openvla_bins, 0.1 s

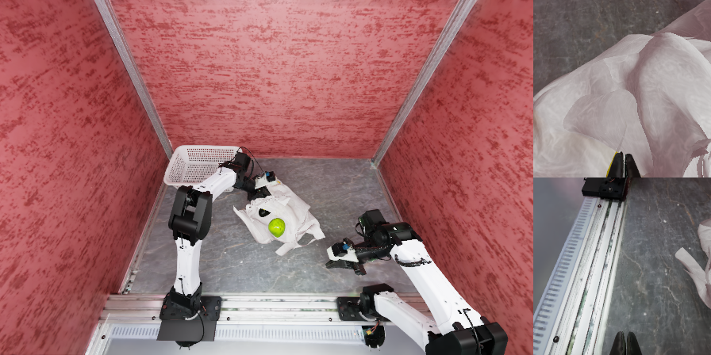R 203 279 682, -78 48 40, -14 -76 63, 0. L 7 77 922, 75 42 51, 2 75 -66, 0. Camera 883, 1 -64 -77

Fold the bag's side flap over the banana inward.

128 128 128 128 128 128 0 129 130 129 128 128 128 0
